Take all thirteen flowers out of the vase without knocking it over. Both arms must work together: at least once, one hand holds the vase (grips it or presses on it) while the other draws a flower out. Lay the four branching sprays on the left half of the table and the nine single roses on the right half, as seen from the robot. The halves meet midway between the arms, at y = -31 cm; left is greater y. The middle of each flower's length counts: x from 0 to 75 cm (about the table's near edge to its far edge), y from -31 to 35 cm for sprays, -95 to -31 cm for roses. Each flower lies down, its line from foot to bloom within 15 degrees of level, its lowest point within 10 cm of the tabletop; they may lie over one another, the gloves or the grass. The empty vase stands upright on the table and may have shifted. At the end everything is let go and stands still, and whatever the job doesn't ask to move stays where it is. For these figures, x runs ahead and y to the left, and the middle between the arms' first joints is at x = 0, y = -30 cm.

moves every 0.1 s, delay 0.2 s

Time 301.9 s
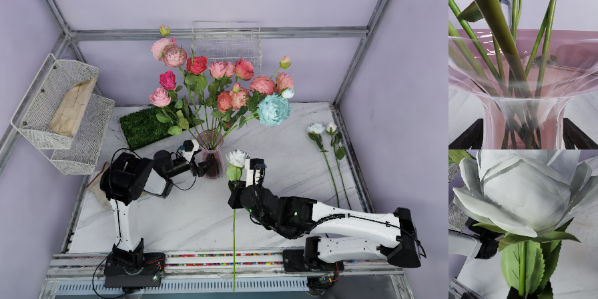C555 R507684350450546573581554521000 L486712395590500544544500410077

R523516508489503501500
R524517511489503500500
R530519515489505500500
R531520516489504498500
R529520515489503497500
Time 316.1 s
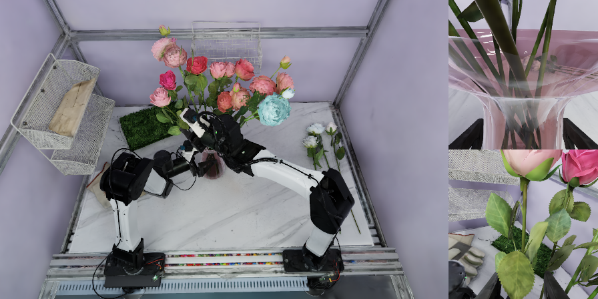C555 R465666394423518561557476579040 L486712395590500544544500410077

R488504513
R493503509
R496502506
R497503505499501498480
R498503504499501498480
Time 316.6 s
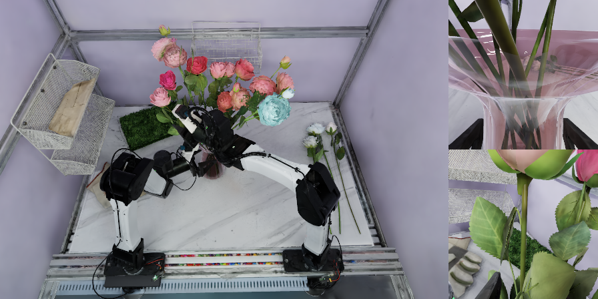C555 R461667398423518561557476579036 L486712395590500544544500410077

R498503505499501498489
R498504504
R498504504
R499504503
R500503502500501499480
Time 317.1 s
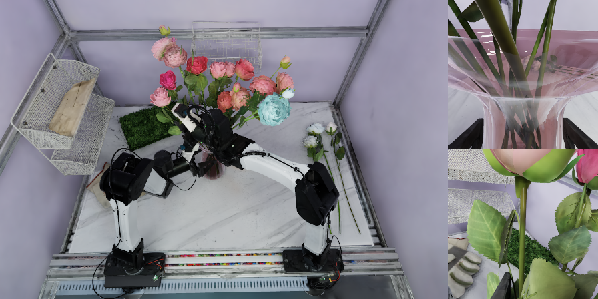C555 R461667399424520561557476579021 L486712395590500544544500410077

R500501501500501500480
R500499500501500500494
hold
hold
hold
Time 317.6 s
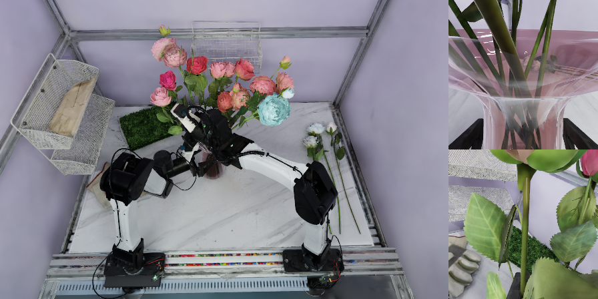C555 R461668399424520562557476578001 L486712395590500544544500410077

R496489500
R492478500
R492460496503500503500
R493448491505500506500
R502441482508500510500
R509436477511500513500
R519430470513499516500
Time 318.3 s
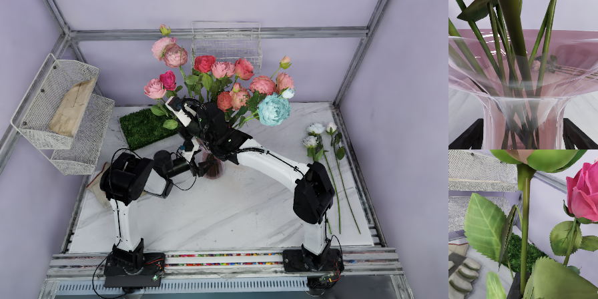C555 R457657398424517563558475577001 L486712395590500544544500410077

R527419464516499520500
R524432471513499517500
R523433471512500517500
R521436471511500515500
R516436473509500512500
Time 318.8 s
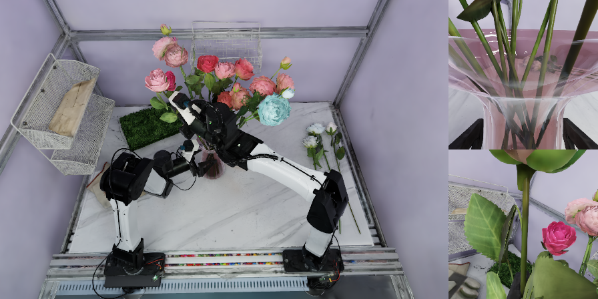C555 R463637389423498563562475574001 L486712395590500544544500410077

R513430475507500509500
R509429479505500507500
R507436483503500504500
R502458489
R495480495497500496500
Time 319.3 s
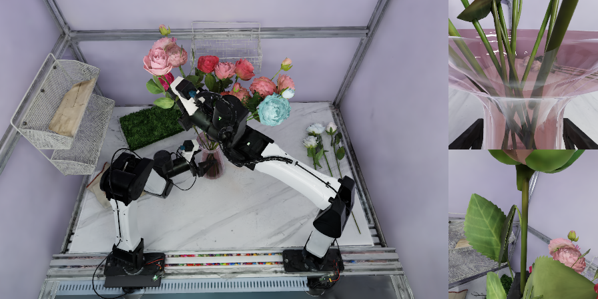C555 R467606379424479561565476572001 L486712395590500544544500410077

R492503501495501493500
R493514502495501492500
R496516502496501494500
R499510501498500496500
R500504500
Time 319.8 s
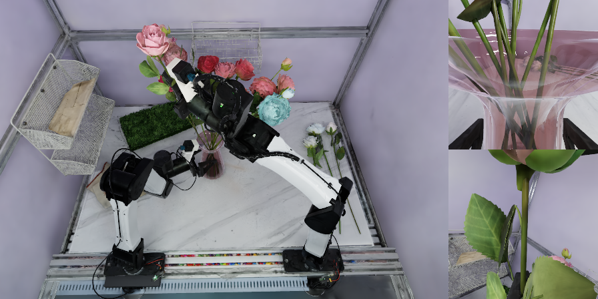C555 R465603378424483562565476573001 L486712395590500544544500410077

R501503500
hold
hold
hold
hold
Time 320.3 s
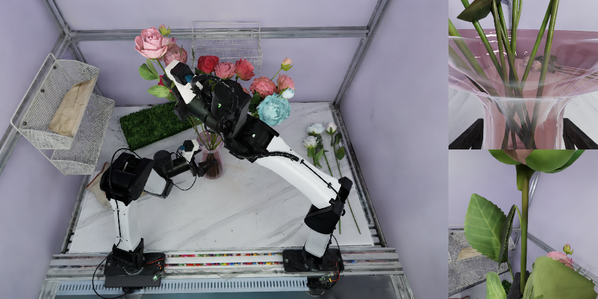C555 R465605378423485563564476573001 L486712395590500544544500410077

R501505491495501498500
R502510483490503496500
R505518473486503496500
R511520467485504498500
R518519468486505500500
R522520470486505501500
R521523473486505501500
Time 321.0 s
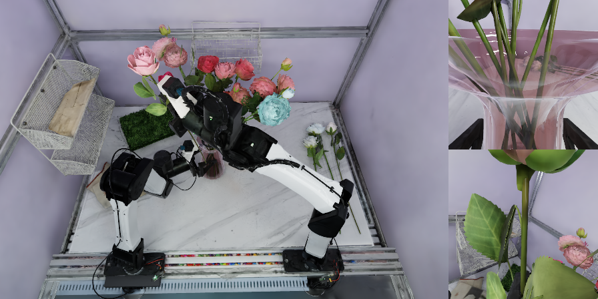C555 R464615367423501564563481576001 L486712395590500544544500410077

R519527474485505501500
R515519483489505502500
R515520483488505502500
R517522482487505502500
R519528476486505502500
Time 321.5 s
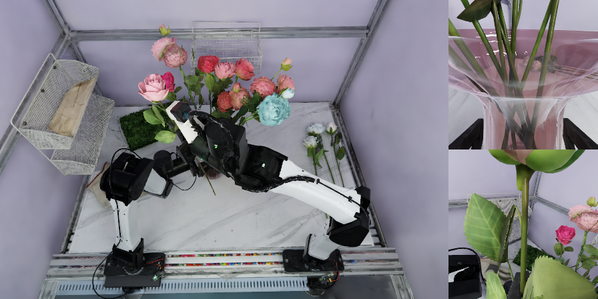C555 R468625358425512565564490576001 L486712395590500544544500410077

R516518482489505502500
R518518484488506503500
R519522485487506503500
R521531481485506502500
R518522486488505502500
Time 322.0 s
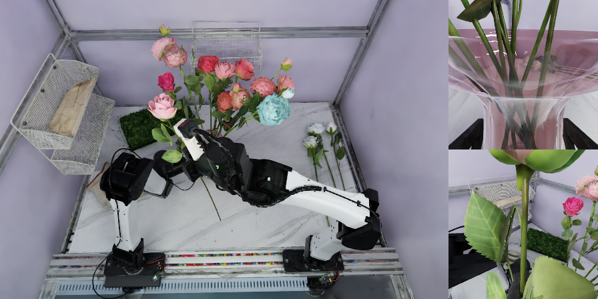C555 R472636350428523565567499575001 L486712395590500544544500410077

R518521488488506503500
R520525488486507503500
R523533483484507501500
R518522488488506502500
R520523490487507502500
